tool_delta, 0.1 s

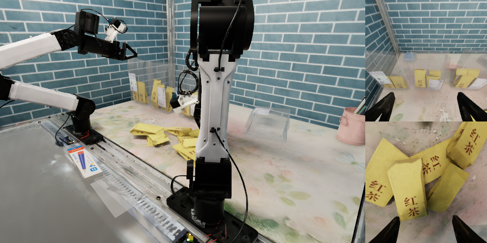R 74 285 658, -1 98 19, 16 -18 97, 73. L -226 86 933, 65 27 71, 74 0 -68, 88. Camera 377, 0 39 92, 100 0 0

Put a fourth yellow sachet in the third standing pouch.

R502479511508504496499 L500500500500500500501
